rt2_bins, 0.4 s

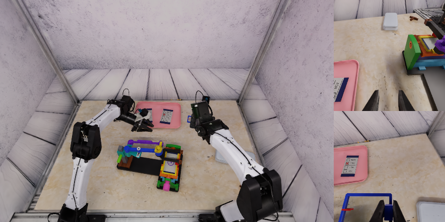R 400 -235 230, 75 -15 -65, -20 -98 0, 10. L 422 21 129, -20 -88 -43, -97 22 0, 24. Camera -133 -67 892, 66 0 -75, 0 -100 0

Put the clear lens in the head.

0 83 129 115 128 129 128 247 128 128 128 128 128 128 186
